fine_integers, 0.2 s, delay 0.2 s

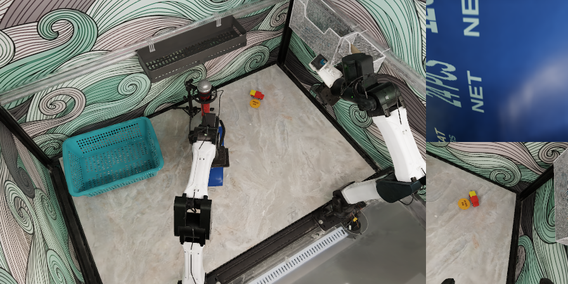R 300 -324 420, 80 -12 -58, 16 -90 40, 55. L 340 46 157, 10 -16 -98, -48 -87 9, 79. Camera -146 305 1189, 46 -25 -85, -49 -87 -1
30016,-32371,41998,25126,4700,12344,5528,34011,4578,15722,29167,-7340,2099,7883

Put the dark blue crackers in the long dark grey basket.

32095,-19372,40079,25905,4069,16752,5634,37826,8722,28653,24765,-6255,6893,6790
